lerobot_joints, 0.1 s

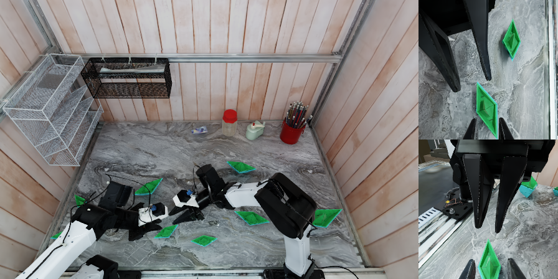R joints 46 111 56 14 -65 -38, 179 96 112, -44 86 -25, 89 45 -1, 32. L joints -20 50 34 -49 35 52, 151 148 120, 13 -66 -74, -98 -17 -2, 17. Camera -141 -28 901, 65 0 -76, -1 -100 -1
{"right_j1.pos": 45.8, "right_j2.pos": 110.5, "right_j3.pos": 56.3, "right_j4.pos": 14.1, "right_j5.pos": -65.3, "right_j6.pos": -37.7, "right_grip.pos": 35, "left_j1.pos": -19.9, "left_j2.pos": 50.3, "left_j3.pos": 34.4, "left_j4.pos": -48.6, "left_j5.pos": 34.7, "left_j6.pos": 52.1, "left_grip.pos": 18}

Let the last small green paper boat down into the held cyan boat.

{"done": true}
